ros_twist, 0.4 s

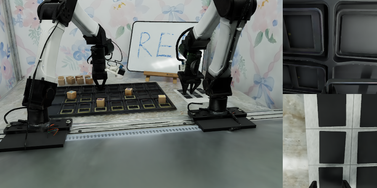R 234 -278 28, 23 1 -97, 6 -100 1, 31. L 340 110 34, 11 -1 -99, -99 -1 -11, 5. Camera -756 90 373, 93 -15 -32, -16 -99 0

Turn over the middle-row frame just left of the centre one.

right_twist: {linear: {x: 0.002, y: -0.004, z: 0.001}, angular: {x: -0.01, y: -0.01, z: 0.00}}
right_gripper: {position: 0.032}
left_twist: {linear: {x: 0.002, y: -0.002, z: 0.000}, angular: {x: 0.01, y: 0.00, z: 0.00}}
left_gripper: {position: 0.000}
